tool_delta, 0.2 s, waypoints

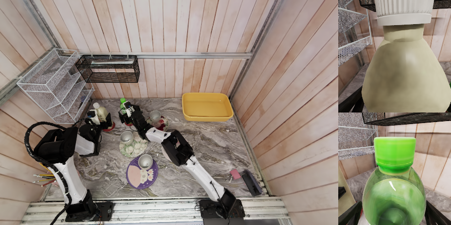R -283 675 581, -65 4 76, 76 0 65, 93. L -432 680 539, -4 2 100, 100 1 4, 94. Camera 801, 0 77 64, 100 0 0

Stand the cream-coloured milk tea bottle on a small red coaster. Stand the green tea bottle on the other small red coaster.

R500500480500496499501 L500503479499496499501
